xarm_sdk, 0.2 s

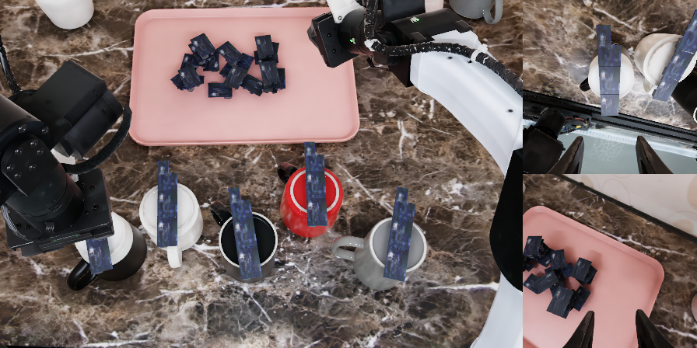R 506 -109 137, 60 36 -71, 52 -85 0, 39. L 168 190 191, -4 0 -100, 28 -96 -1, 47. Camera 5 -9 787, 38 -1 -93, 1 -100 2
right.set_servo_cartesian([506.2, -108.9, 137.2, 179.7, -44.4, 31.7])
right.set_gripper_position(352)
left.set_servo_cartesian([168.2, 189.7, 190.9, -179.6, 2.4, 16.4])
left.set_gripper_position(427)

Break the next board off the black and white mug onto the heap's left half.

right.set_servo_cartesian([499.9, -115.1, 148.2, 180.0, -45.3, 32.7])
right.set_gripper_position(361)
left.set_servo_cartesian([168.2, 189.7, 191.0, -179.7, 2.3, 16.5])
left.set_gripper_position(430)
